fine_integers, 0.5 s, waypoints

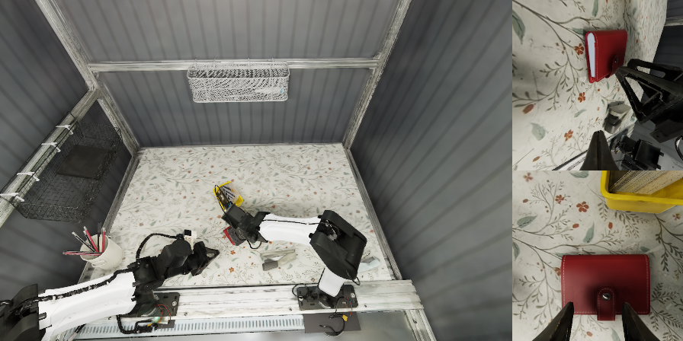R 234 -3 55, 40 28 -87, 56 -83 -1, 43. L 144 78 75, 43 -69 -59, 31 -50 81, 0. Camera -137 -67 886, 63 -1 -78, -4 -100 -1
23400,-346,5459,-27741,-8487,-7138,4283,14350,7788,7468,21300,6134,3128,0

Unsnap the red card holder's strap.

23690,-862,2676,-27705,-8681,-7191,4246,14377,7799,7478,21295,6145,3134,0
